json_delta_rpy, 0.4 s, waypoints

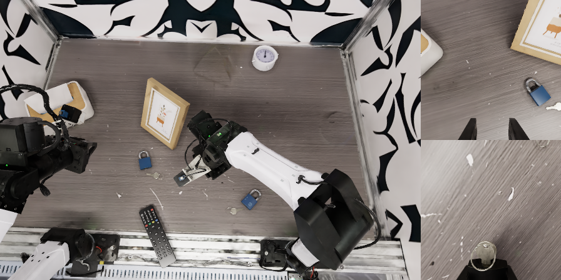R 238 -35 58, -4 24 -97, 78 61 12, 31. L 258 275 171, 57 -15 -81, -27 -96 -2, 32. Camera 66 -47 777, 34 0 -94, 3 -100 1

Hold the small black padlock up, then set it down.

{"right": {"position": {"x": -11.5, "y": -24.7, "z": -34.1}, "rotation": {"roll": -5.8, "pitch": 4.1, "yaw": -0.8}, "grip": 0.00}, "left": {"position": {"x": -3.9, "y": 0.5, "z": -2.5}, "rotation": {"roll": -0.1, "pitch": 1.2, "yaw": 0.4}, "grip": 0.34}}
